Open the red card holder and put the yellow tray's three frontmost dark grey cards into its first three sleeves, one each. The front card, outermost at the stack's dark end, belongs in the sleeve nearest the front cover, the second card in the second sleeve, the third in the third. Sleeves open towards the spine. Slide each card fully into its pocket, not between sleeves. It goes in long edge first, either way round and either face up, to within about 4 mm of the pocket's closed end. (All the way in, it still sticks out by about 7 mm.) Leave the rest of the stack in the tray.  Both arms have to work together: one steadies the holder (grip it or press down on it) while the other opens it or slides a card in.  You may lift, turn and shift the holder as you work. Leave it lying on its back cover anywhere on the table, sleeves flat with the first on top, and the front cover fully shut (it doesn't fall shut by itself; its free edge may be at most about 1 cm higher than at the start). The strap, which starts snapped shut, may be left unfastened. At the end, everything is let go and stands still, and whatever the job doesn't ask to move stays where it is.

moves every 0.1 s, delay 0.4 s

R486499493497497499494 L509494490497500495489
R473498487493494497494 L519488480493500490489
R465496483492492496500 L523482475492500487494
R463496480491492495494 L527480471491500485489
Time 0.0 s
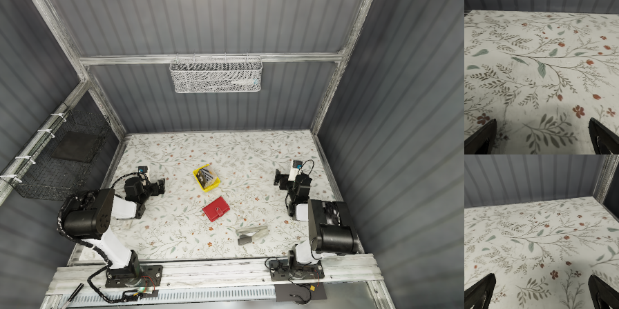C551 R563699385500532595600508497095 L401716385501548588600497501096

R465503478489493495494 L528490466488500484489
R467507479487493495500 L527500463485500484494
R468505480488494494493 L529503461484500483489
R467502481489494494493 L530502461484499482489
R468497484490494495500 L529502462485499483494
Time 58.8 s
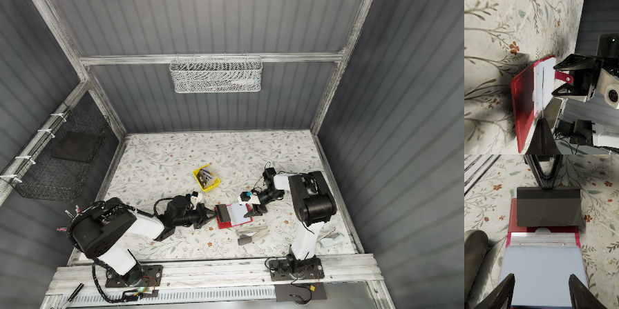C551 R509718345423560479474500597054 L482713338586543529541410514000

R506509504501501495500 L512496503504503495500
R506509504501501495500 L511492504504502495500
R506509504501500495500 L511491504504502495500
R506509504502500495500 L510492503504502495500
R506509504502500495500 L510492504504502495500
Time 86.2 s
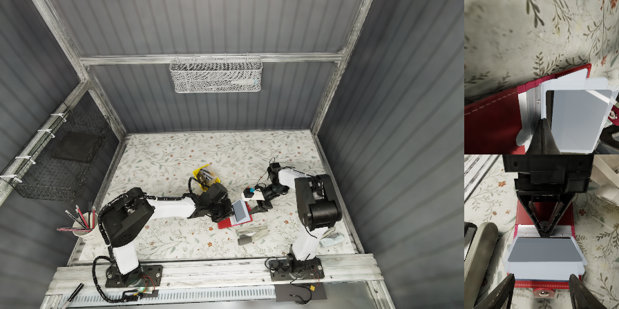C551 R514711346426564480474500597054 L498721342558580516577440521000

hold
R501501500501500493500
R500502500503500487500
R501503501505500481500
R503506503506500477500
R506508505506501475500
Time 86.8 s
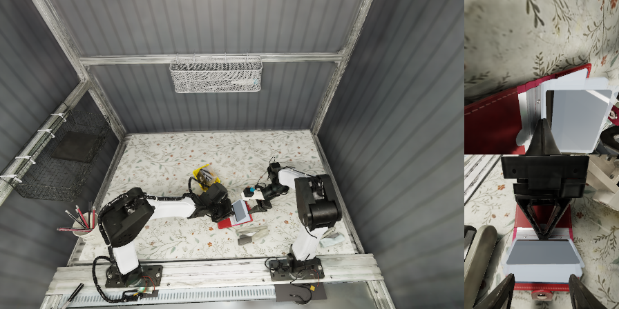C551 R513711346425564480475500597054 L498721342558580516577440521000

R508509506506502474500
R509507507505503480500
R510505508504503486500
R509504507503503491500
R508503507503501494500
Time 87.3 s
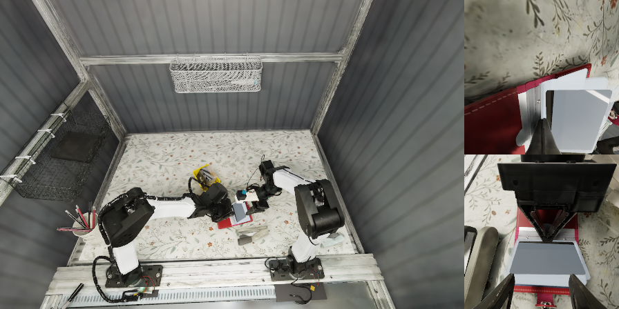C551 R511711344441578482471501596054 L498721342558580516577440521000

R506502506503501495500
R505502506503500496500
R504501506503500496500
R503500505502500498500
R501500503
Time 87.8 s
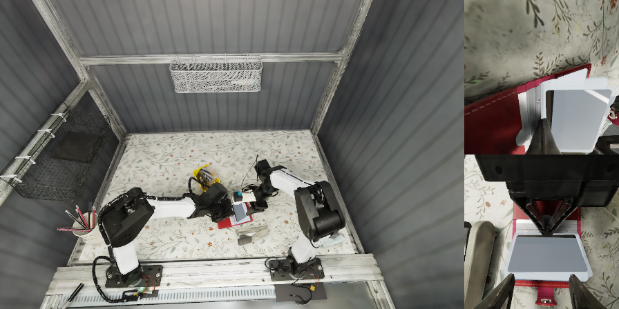C551 R512712345448584485474502596054 L498721342558580516577440521000

hold
hold
hold
R498500499
R495500498
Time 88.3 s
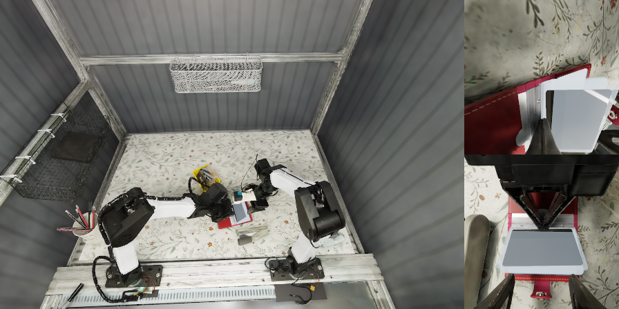C551 R513712346450586486474500597054 L498721342558580516577440521000

R494500498
R492499498500500502500
R492498498498500507500
R492497498497500512500
R490496496495500517500
R489497494494500520500
R490500492494499516500
R492503490494498512500
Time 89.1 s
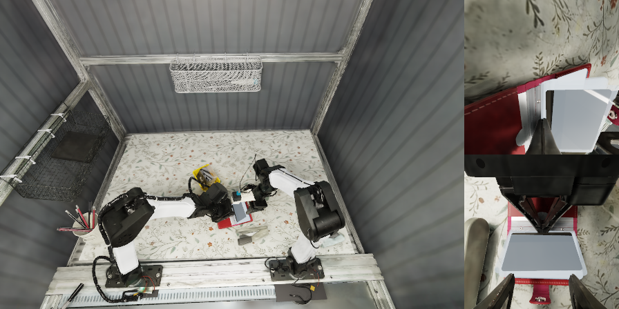C551 R511712346448584486474499596054 L498721342558580516577440521000

R494505491495498508500
R496506492495499506500
R498507492495499504500
R498507492495499503500
R499506493496499503500
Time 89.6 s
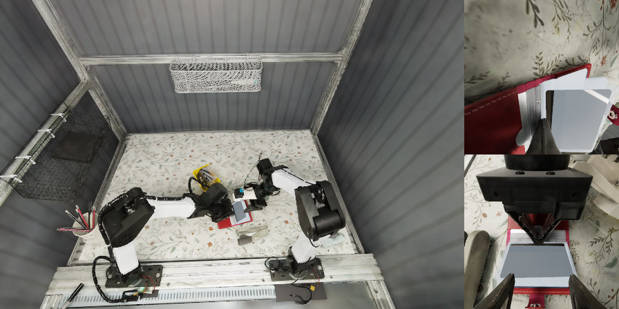C551 R509709347437576485474497597054 L498721342558580516577440521000

R499503496
R499500498
hold
hold
hold
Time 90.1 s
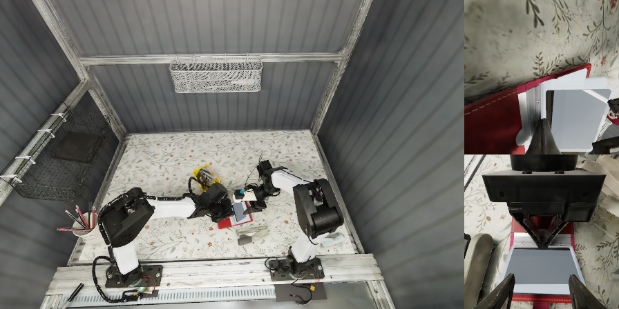C551 R508711345434573482473500596054 L498721342558580516577440521000

hold
R504498501500500497500
R508496502501500495500
R512496503502500492500
R515497505503501489500
R515496507504500489500
R513498507506500486500
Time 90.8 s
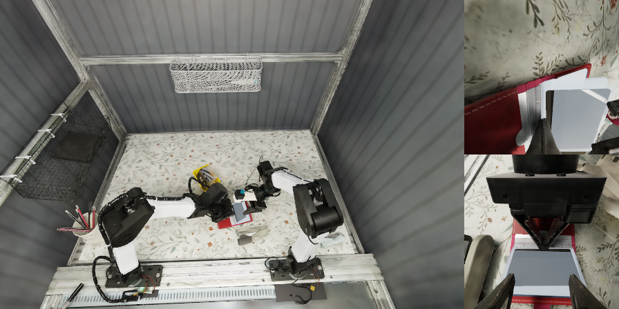C551 R508711345434572481473500596054 L498721342558580516577440521000

R510500507507500484500
R507501506507500483500
R504501506507501484500
R503498507506502488500
R503496508505502492500
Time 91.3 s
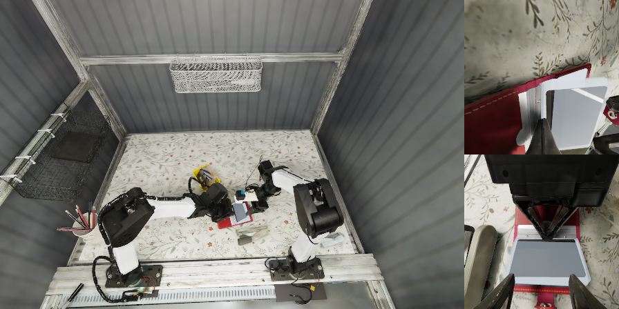C551 R512713345443580482473502596054 L498721342558580516577440521000

R503494509505502495500
R502493509505502496500
R502493509505502496500
R501493509505501497500
R501493508505501498500
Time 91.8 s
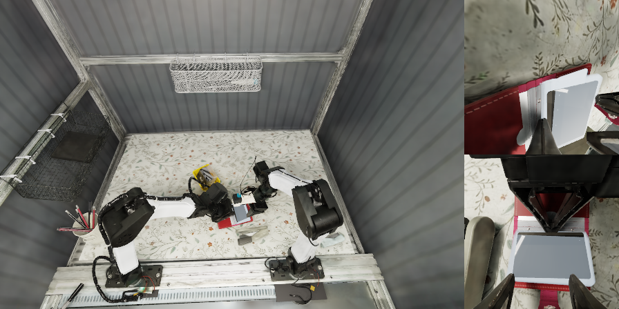C551 R512715344450585482472504596054 L498721342558580516577440521000

R500494506504501499500
R500497503
hold
hold
hold
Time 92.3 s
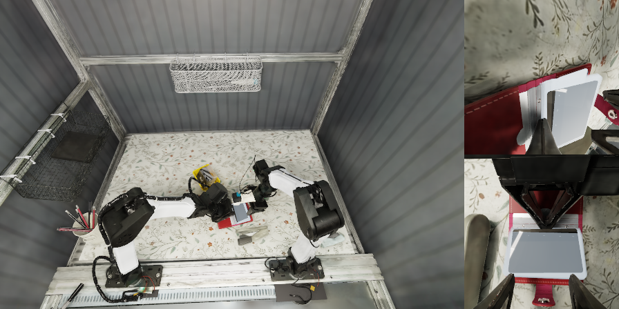C551 R513713346453587487474501597054 L498721342558580516577440521000

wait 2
R502499500498499506500 L497499499500500498500
R504498501497499512500 L494498498501500496500
R504498500495499517500 L492495497502500493500
R504499498493499520500 L490492496502500490500
R499501493493497516500 L491489496502500488500
R497502490494497512500 L495486497503500487500
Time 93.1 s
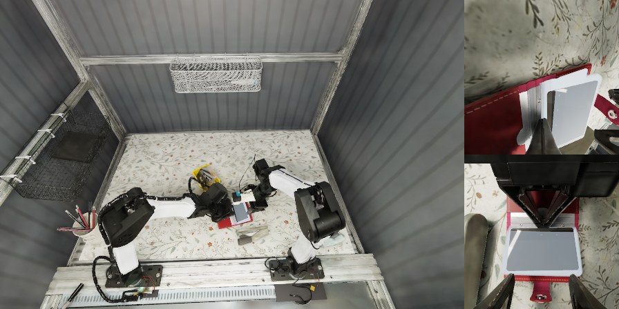C551 R513712347451586488474499597054 L499721342558580517577440520000

R495501488495497508500 L499486498502500489500
R497502489495498505500 L504486499502500491500
R498504489494498504500 L507487501501500493500
R499504489494499503500 L506490501500500495500
R499505490494499503500 L505494500500500496500
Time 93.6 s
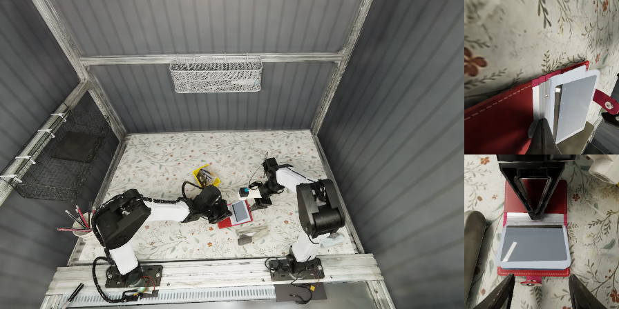C551 R515711349439578487475496597054 L496721341566573519571432518000

R500504492496500502500 L505495500500500496500
R501503494497500501500 L504496500500500497500
R501501497 L503497499
L502498499
L502498499
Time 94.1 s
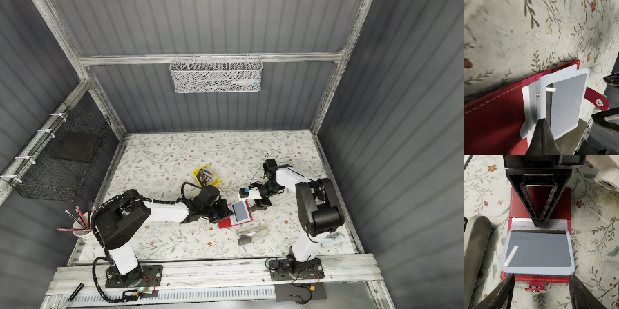C551 R514712347436575483473499596054 L497720342568570520568429517000

L502498499
L502499499
hold
hold
hold
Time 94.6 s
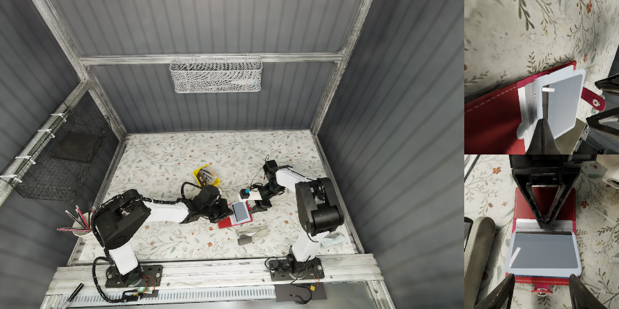C551 R514712346436575482473500596054 L498719342569570520568428517000

L499502499
L499502499
L499502499
L499502499
L498502499
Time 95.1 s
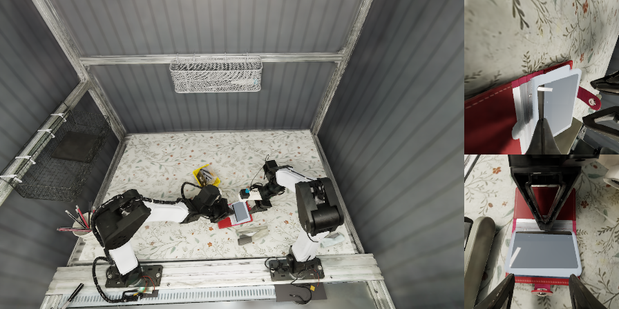C551 R514712346436575482473500596054 L498719342570569520567427517000

L498502499
L499502499
L499502499
L499502499
L498502500
L499502499
L499502499
L499501499
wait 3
L501499500
L502498500
L504498501
L506499502
L506498503
L506496503
L506493504
L506492504
L506493504
L506493504
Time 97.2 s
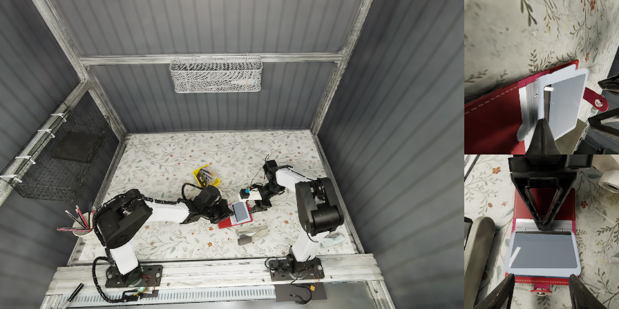C551 R514712346436575482473500596054 L498720342569570519567428518000

L505494503
L502497502
hold
hold
hold
hold
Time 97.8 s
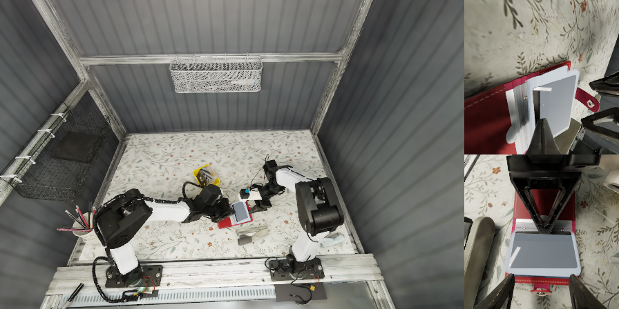C551 R514712346436575482473500596054 L500718343570569520566427517000

hold
L501500501
L502501501
L502503501
L501505501
L501507500
L501506501
L501506501
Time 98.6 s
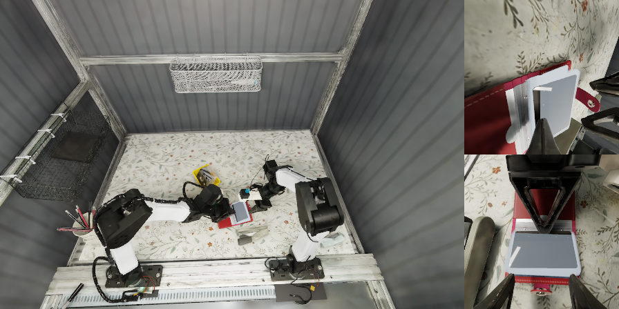C551 R514712346436575482473500596054 L500719343570569519567428518000

L501507500
L500506500
L500506499
L499506499
L499506499
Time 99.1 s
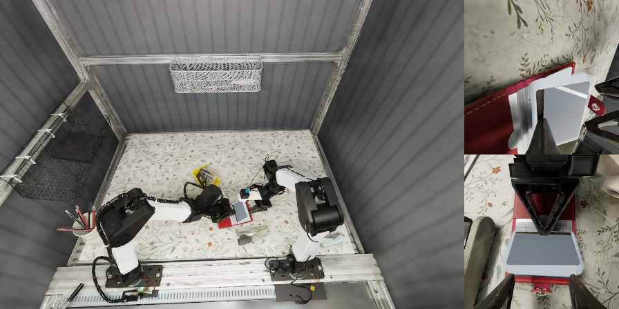C551 R514712346436575482473500596054 L500720343570569519567428518000

L498506498
L498506499
L498506498
L497506498
L496506497
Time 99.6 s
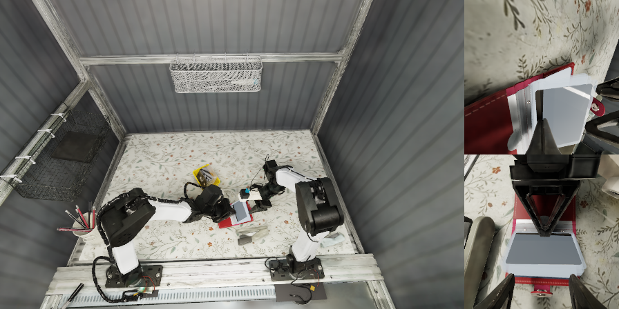C551 R514712346436575482473500596054 L501720343570568520566427517000

L496506497
L496506497
L496506497
L496506497
L497505497
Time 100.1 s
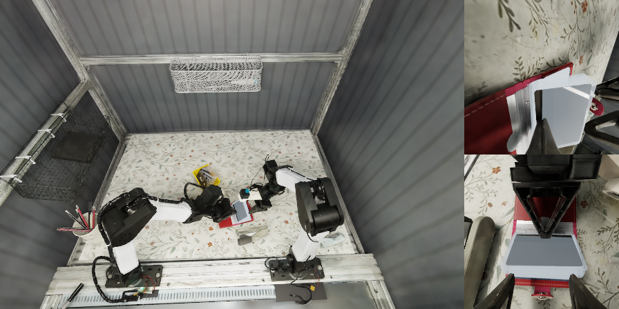C551 R514712346436575482473500596054 L501720343571567520565426517000

L496507497
L496508497
L496509497
L497509498
L499504499
L499504499
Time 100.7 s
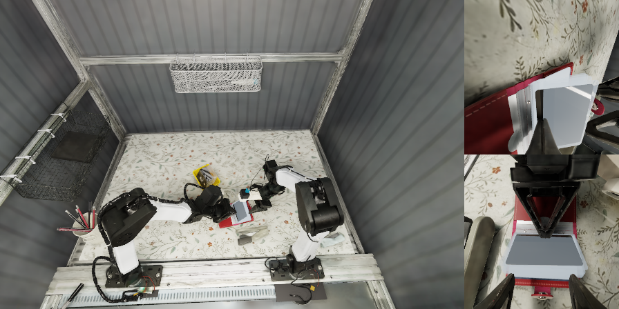C551 R514712346436575482473500596054 L501720343571567520565426517000

L499504499
L499504499
L499504499
L499504499
L499504499
L499504499
R500499499502502493500 L499504499
R499499499503504486500 L499504499
R498497499505504480500 L499504499
R497495501508503476500 L499504500
R500495504507503482500 L499504499
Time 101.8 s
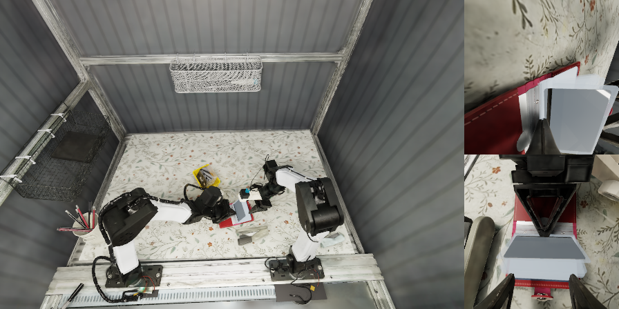C551 R515712347437576483474500597054 L500722343571568520566427517000

R503496505505504489500 L499504499
R505497503503504494500 L499504499
R503496503503503497500 L499504499
R501495502503502499500 L499504499
R500494502503501500500 L499504499
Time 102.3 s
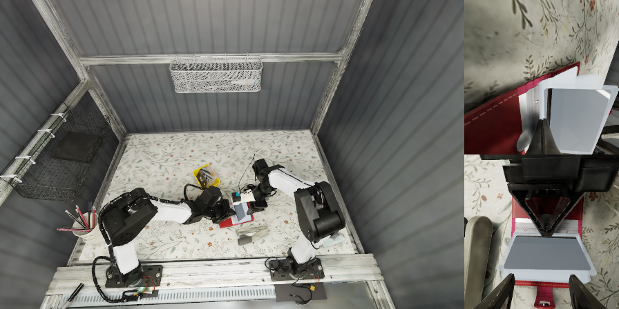C551 R513712345455588486474502597054 L500722343571568520566427517000

R500495501 L499504499
R499497501 L499504499
L499504499
L499504499
L499504499
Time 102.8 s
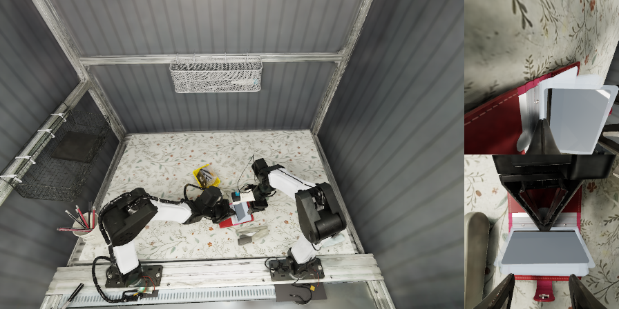C551 R514711346457590490477500597054 L500722343571568520566427517000

R497501499 L499504499
R494501498 L499504499
R491501498 L499504499
R489501498 L499504499
R492501499 L499504499
R493500500499500506500 L499504499
R492500500498500512500 L499504499
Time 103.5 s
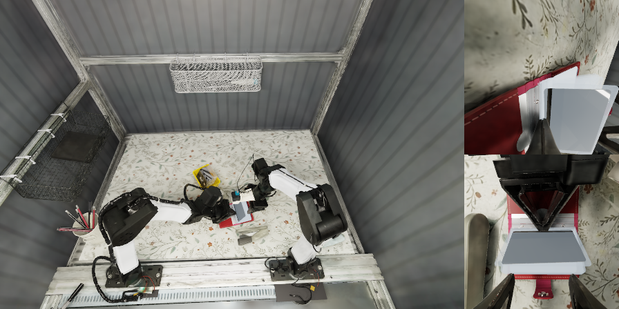C551 R513711346457590490477500597054 L500722343571568520566427517000

R489499498496500519500 L499504499
R487499496494499525500 L499504499
R488498496496498520500 L499504499
R488498497497497515500 L499504499
R490500496498497509500 L499504499
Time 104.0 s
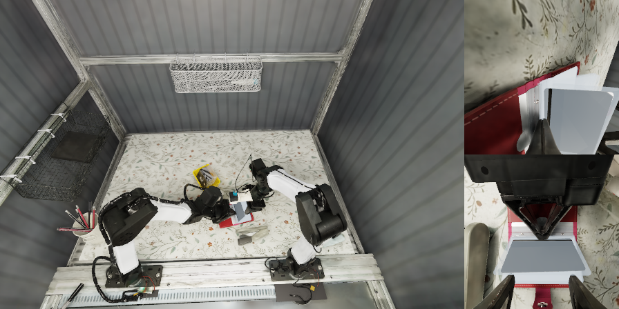C551 R511711346449586489479500598054 L500722343571568520566427517000

R492502496498497507500 L499504499
R494504496498498505500 L499504499
R495504495497498504500 L499504499
R497504496497498503500 L499504499
R498503497 L499504499
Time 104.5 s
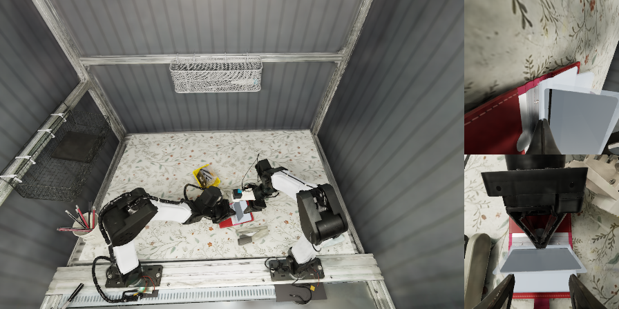C551 R509709346440579488479499598054 L500722343571568520566427517000

R499501498 L499504499
L499504499
L499504499
L499504499
L499504499
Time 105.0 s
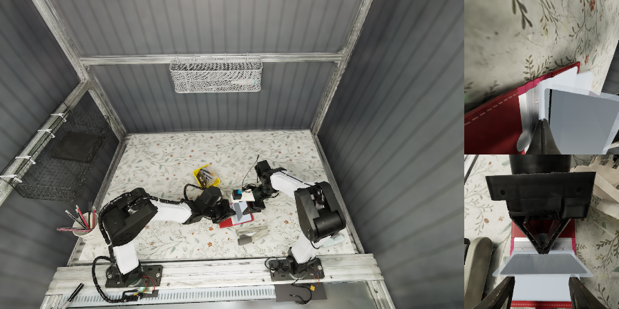C551 R508710345437576485477500597054 L500722343571568520566427517000

L499499500499502501500
L500494501499504501500
L499490501499504501500
L499486499499504501500
L496482498499503500500
L493478498
R499498500499500504500 L487476497
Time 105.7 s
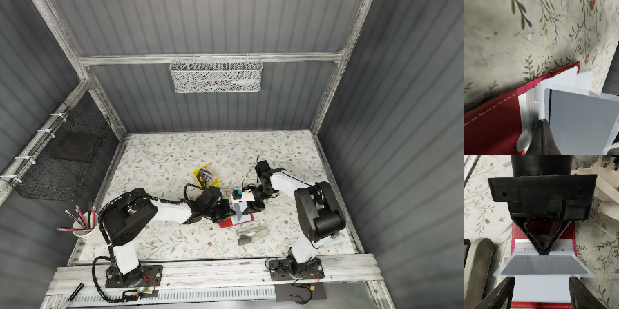C551 R507710345437576485477500597054 L500722343570569519567427516000

R497496500498500509500 L484473498501502497500
R494496499497500512500 L478464497502502494500
R492496498497500513500 L475454497503502492500
R490496498498499513500 L475446497505503490500
R489495499499499510500 L474451497506503489500
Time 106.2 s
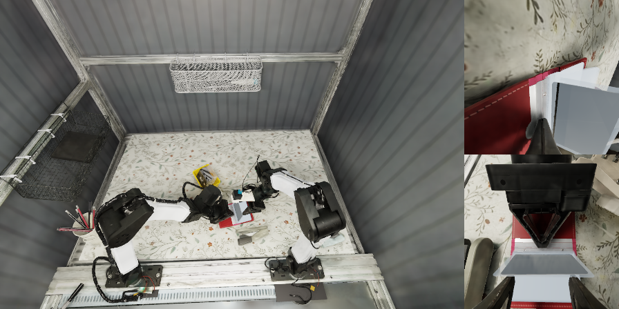C551 R508710345434574484477500597054 L494721340566573516570432519000

R489494500500499507500 L474462495505504490500
R490495500500500505500 L475473494503504491500
R491496500500500503500 L481476495503504492500
R492497499 L487475496504504492500
R493496499 L495474498505505492500
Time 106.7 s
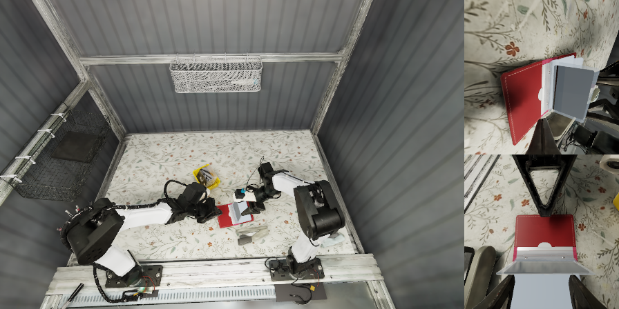C551 R506709344427566483477500597054 L481711338570569518567428519000

R490496498 L501476500505504492500
R488496498 L505478501505504493500
R487496498 L505479502505503493500
R488496498 L506478503505503493500
R488496499 L506478503505503493500
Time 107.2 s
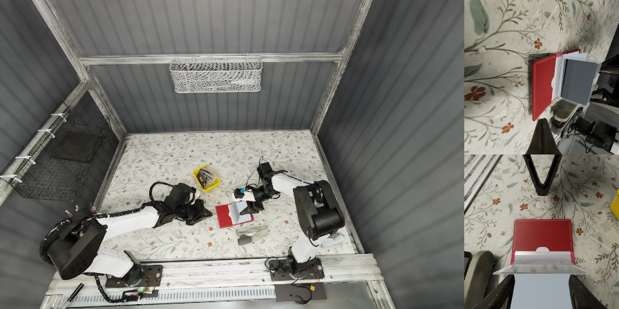C551 R504709344426565483478500597054 L475710336571568517566427520000

R488496499 L506480504505502494500
R489495500 L505485504504502496500
R490495501 L504490504503501497500
R493495501 L503493505503500498500
R495495501 L503493505
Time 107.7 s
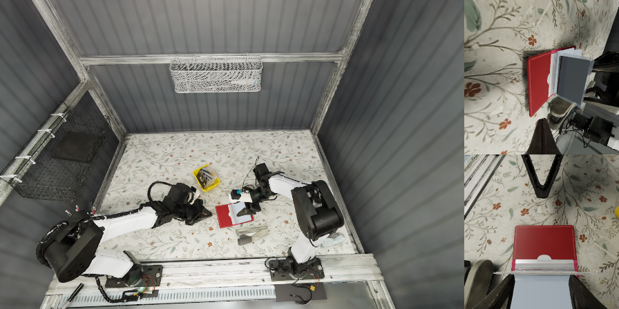C551 R501710343426565482477501597054 L475707336574566517564425517000

R496496501 L503494505
R496495501 L502495504
R496495501 L502496503
R497495501 L501498502
R498496501
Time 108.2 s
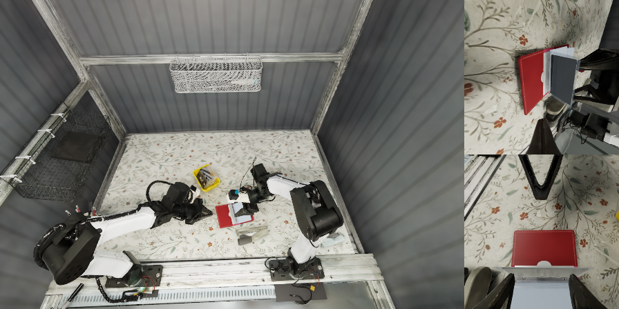C551 R499710342426565482477502597054 L476706336575564517562423515000

R499497501
hold
hold
hold
R512501503
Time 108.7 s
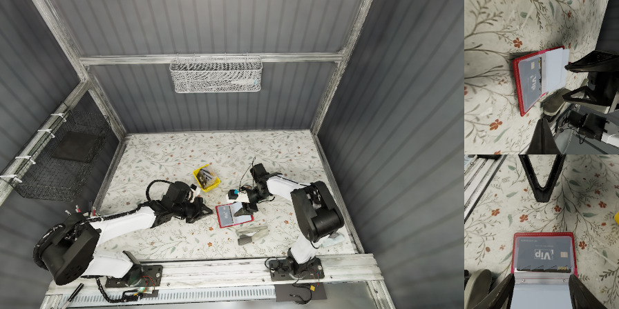C551 R498709342426564483478501597054 L476705337575563518562422514000

R524502507
R526507507 L495495513497497507500
R522513505 L491490527495495513500
R510513500499497501500 L490493525494495513500
R506516498498497501500 L483506524490495519500
R505519497498497501500 L476521518485494525500
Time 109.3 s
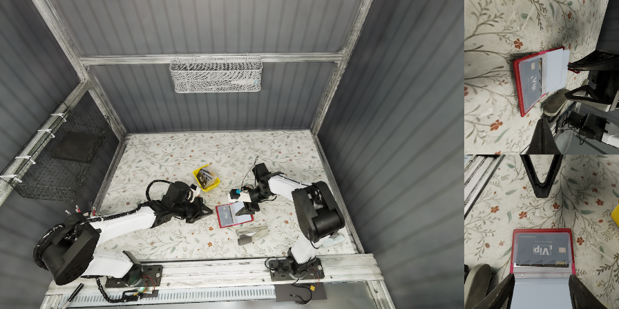C551 R503709345425565485480499598054 L476704338575564518562423514000

R505517497 L478522513485495522500
R504519498 L476518516486495523514
R502519499 L473518517485494525509
R501517499 L477519513486495521506
R503517499 L475518515486495522506
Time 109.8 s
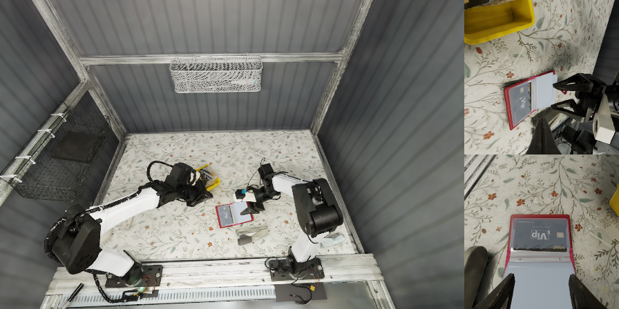C551 R506713345426565484477499597054 L476695354564573524571432521000

R504517499 L471520515484494525509
R504515499 L476519512486495521506
R507514499 L473521515486494523510
R509512499 L470523513483493525509
R509511499 L474521511485494522505
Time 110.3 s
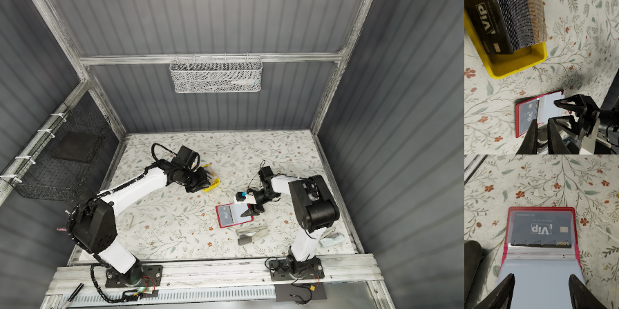C551 R506717345425564483477498597054 L472693366547586521580449531017

R512510499 L473525510485494522506
R515510498497500498500 L470528502484494522506
R516509498497500497500 L473527507484494522500
R514509498497499497500 L475526500486495518500
R512510497497499497500 L476529493485495517500
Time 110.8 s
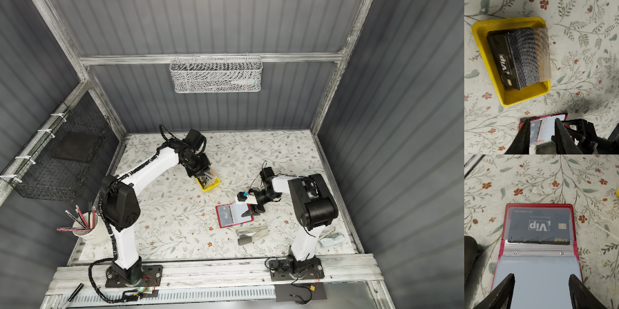C551 R507718346424563484477497597054 L468693378528594518585466540028

R511510498497499497500 L477530487486495516500
R510510499497499497500 L481529490487495515500
R510511499497499497500 L482530489488495514500
R510511499497499497500 L483528489488496513500
R510511499497499496500 L484526489488496512500
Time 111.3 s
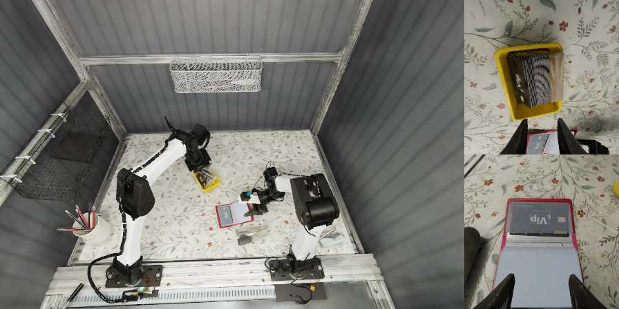C551 R510718346423562485478496597054 L465696385514598514587481545031

R510511499497499496500 L485525490489496512500
R510511500497499496500 L485526489489496512500
R510511499497499496500 L485524487489497511500
R509511499497499496500 L486522485489497510500
R508511499497499496500 L487519484490497509500
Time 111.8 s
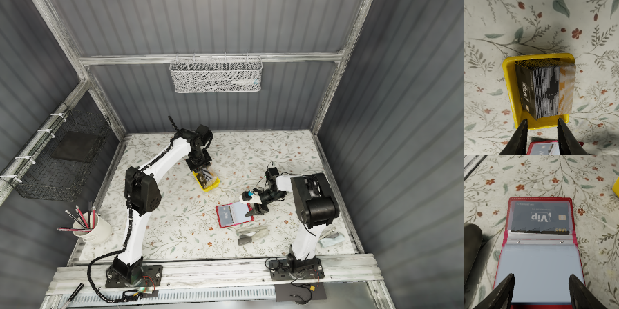C551 R511718346423561484478497597054 L464700387507599511587488548031

R508511499497499496500 L488518484490498508500
R508511499497500495500 L488517485491498508500
R507511499498500495500 L488517485491498507500
R507510499500499495500 L489516487492498506500
R506510499500499495500 L491511489493499505500
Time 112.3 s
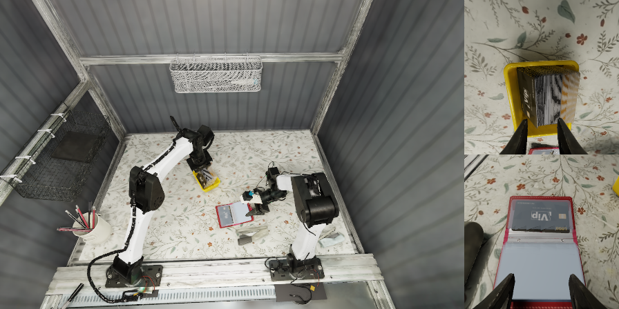C551 R511718346422561483477498597054 L463702388503599510587493550031

R506510499500499495500 L494508491495499503500
R506510499500500495500 L496505494497500502500
R506510499500500495500 L499502497
R506510499500500495500
R506510499500500495500
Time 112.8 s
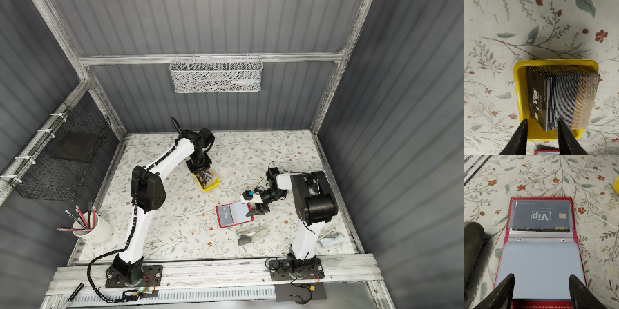C551 R512718346422560482477499597054 L460705385498600503586500551031

R506510499500500495500 L500498501
R506510499500500495500 L500498501
R506510499500500495500 L501498501
R506510499500500495500 L501498501
R506510499500500495500 L501497501
